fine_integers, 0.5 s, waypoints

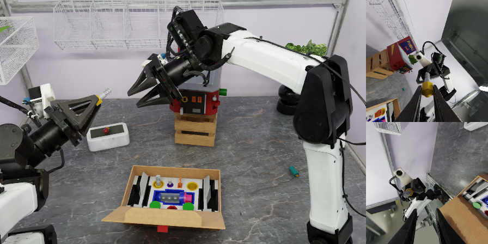R 263 102 306, -19 86 -47, 11 -45 -88, 36. L 232 196 310, 62 -72 31, -51 -7 86, 19. Camera -357 22 678, 81 -3 -58, -4 -100 0
26301,10241,30590,-20447,-2376,1287,3593,23204,19578,30951,13042,1746,9960,1923

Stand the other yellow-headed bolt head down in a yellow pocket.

26227,13247,33390,-18905,-2966,1194,3489,23245,19554,30999,12967,1734,9940,696
